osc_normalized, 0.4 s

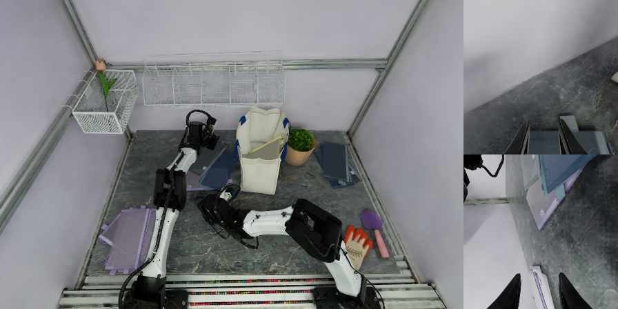R 323 179 79, 65 59 -48, -35 -33 -88, 42. L 702 134 43, 74 -46 -49, -54 -84 -1, 30. Camera -109 70 900, 63 -2 -78, -2 -100 0

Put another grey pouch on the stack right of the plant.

[0.000, 0.000, 0.000, 0.000, 0.000, 0.000, 0.13, 0.010, -0.003, -0.088, 0.000, 0.011, 0.000, 0.37]
